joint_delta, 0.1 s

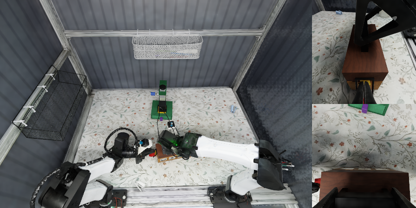R joints 63 89 65 -45 26 48, 219 -30 135, 53 10 -84, 18 -98 0, 80. L joints -25 73 15 23 49 28, 197 74 93, 17 -91 -37, -98 -18 -1, 0. Camera -122 54 880, 63 -1 -77, -2 -100 -1

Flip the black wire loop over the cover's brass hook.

R490501492501486501458 L519473510419504536500
